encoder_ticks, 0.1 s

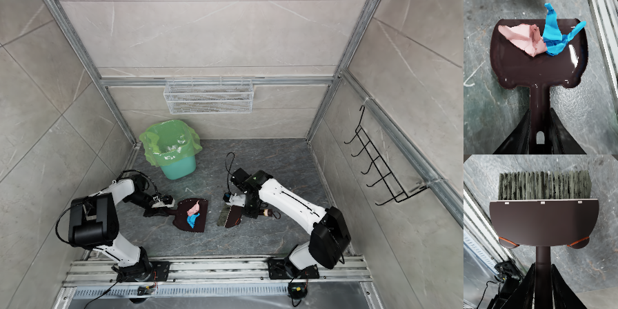R joints 42 86 70 -73 0 -30, 194 -135 139, 1 2 -100, 95 -32 1, 22. L joints 10 95 53 -60 33 106, 234 252 56, -9 -57 -82, -100 6 6, 29. Camera -121 -51 902, 64 -1 -77, -1 -100 0
2521,3025,2850,1213,2044,1703,22,2162,3130,2650,1367,2426,3251,29

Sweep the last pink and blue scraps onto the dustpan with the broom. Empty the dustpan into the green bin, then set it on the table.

2471,2998,2798,1279,2021,1714,0,2200,3093,2712,1268,2490,3284,0
